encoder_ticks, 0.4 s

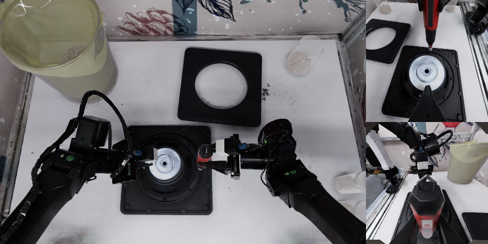R joints 21 87 39 22 -64 -21, 270 -40 189, 4 98 -18, 100 -5 -5, 32. L joints -16 85 53 -38 44 60, 261 108 133, 5 -73 -68, -100 -9 3, 0. Camera 147 2 848, 31 1 -95, 0 -100 -1
2284,3042,2496,2295,1315,1811,32,1868,3010,2654,1611,2552,2730,0

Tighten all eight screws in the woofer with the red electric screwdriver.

2285,3051,2476,2348,1322,1812,0,1868,3010,2654,1611,2552,2730,0
